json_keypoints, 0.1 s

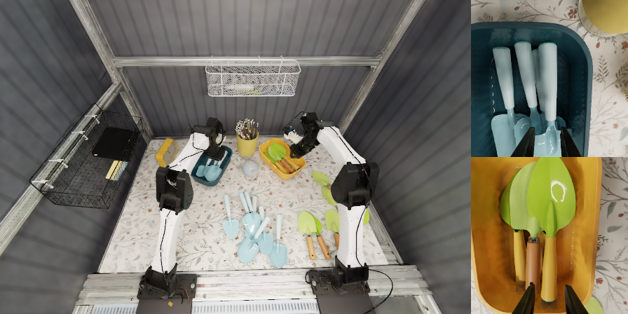R 515 -241 114, 26 16 -95, 52 -85 0, 33. L 518 144 98, 27 -12 -95, -40 -92 0, 28. Camera -49 60 799, 63 -1 -78, -2 -100 -1
{"right": {"points": [483.9, -260.2, 228.0, 501.1, -218.7, 113.6, 528.9, -264.0, 113.7]}, "left": {"points": [484.7, 158.5, 212.3, 507.9, 121.7, 97.9, 527.1, 165.7, 97.7]}}

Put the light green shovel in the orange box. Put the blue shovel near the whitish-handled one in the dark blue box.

{"right": {"points": [438.5, -257.3, 236.7, 453.9, -217.7, 121.4, 479.2, -264.1, 120.9]}, "left": {"points": [455.2, 150.4, 229.5, 478.8, 111.2, 115.1, 498.3, 163.1, 114.8]}}
